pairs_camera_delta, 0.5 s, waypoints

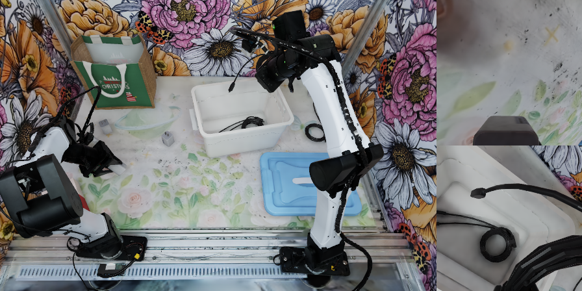R 130 -199 761, -26 -4 97, 67 -72 15, 16. L -338 66 852, 44 31 84, 72 -69 -12, 34. Camera 844, 2 -55 -83

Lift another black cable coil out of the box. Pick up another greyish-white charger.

R: position x=+0 y=-2 z=-3 rotation rx=+0.9 ry=-0.3 rz=+0.5 grip=-16 | L: position x=+4 y=+23 z=-34 rotation rx=-7.5 ry=+3.0 rz=-14.2 grip=-34
